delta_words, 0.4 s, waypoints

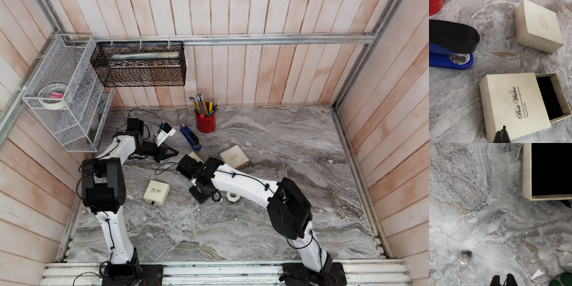R -59 896 372, -11 98 16, 75 -2 66, 7. L -181 884 543, 79 58 17, 48 -42 -77, 0. Camera 968, -2 83 56, 100 2 0

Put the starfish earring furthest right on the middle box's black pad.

R left 18 up 20 away 53 tipaway 5 ccw 1 tipleft 6 close 3
